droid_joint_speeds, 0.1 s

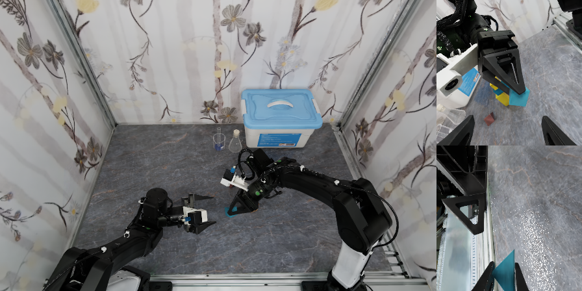R joints 34 104 73 -46 -52 -22, 227 13 137, -34 73 -59, 75 -17 -64, 20. L joints -18 69 15 35 54 48, 217 83 160, 25 -95 -20, -83 -10 -54, 75. Camera -124 61 905, 63 0 -77, 0 -100 0

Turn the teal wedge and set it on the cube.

[-0.03, 0.05, 0.16, -0.23, -0.06, 0.12, 0.86, -0.01, -0.04, 0.00, -0.05, -0.05, 0.02, 0.20]
